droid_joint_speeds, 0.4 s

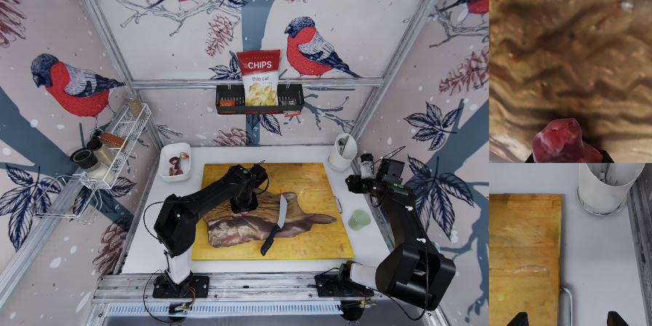R joints -22 73 59 -34 -14 -15, 344 -393 197, 70 0 -72, -1 -100 0, 53. L joints -43 104 89 -73 -2 -55, 253 69 125, 4 2 -100, 20 -98 -1, 36. Camera -126 62 876, 65 0 -76, -1 -100 -1

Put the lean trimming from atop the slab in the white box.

[0.00, 0.00, 0.00, 0.00, 0.00, 0.00, 0.37, 0.01, 0.00, 0.37, -0.52, 0.00, 0.06, 0.65]
